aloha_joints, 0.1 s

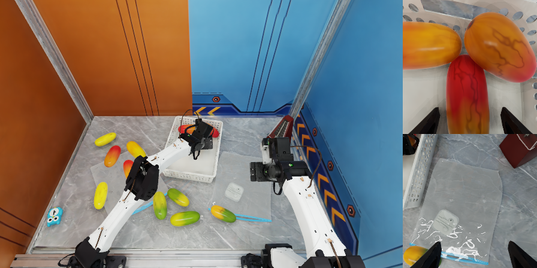R joints 1 66 59 -53 0 -1, 281 -296 189, 51 1 -86, 4 -100 1, 81. L joints -39 159 142 -36 -18 -33, 550 -66 30, 66 -12 -74, -4 -99 13, 76. Camera -136 -58 890, 65 -1 -76, 0 -100 1
[-0.676, 2.769, 2.485, -0.627, -0.312, -0.569, 0.80, 0.024, 1.155, 1.031, -0.933, -0.002, -0.011, 0.86]

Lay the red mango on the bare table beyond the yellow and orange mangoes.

[-0.663, 2.797, 2.517, -0.618, -0.298, -0.573, 0.80, 0.024, 1.155, 1.031, -0.933, -0.002, -0.011, 0.87]
